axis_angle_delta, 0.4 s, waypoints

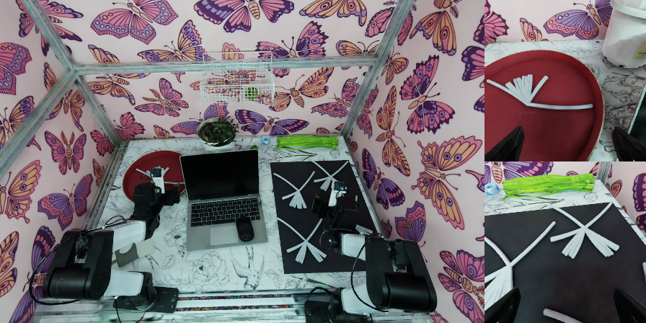R 378 -314 71, 88 -3 -47, -4 -100 -1, 92. L 376 323 98, 90 4 -44, 4 -100 -1, 88. Camera -102 -29 881, 62 6 -78, 8 -100 -2

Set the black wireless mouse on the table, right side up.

right position: 5.4 10.1 5.7; rotation: 0.37 -0.10 0.93 31.5
left position: -8.3 -10.8 1.4; rotation: -0.18 0.96 0.20 26.3; gripper: 8.8
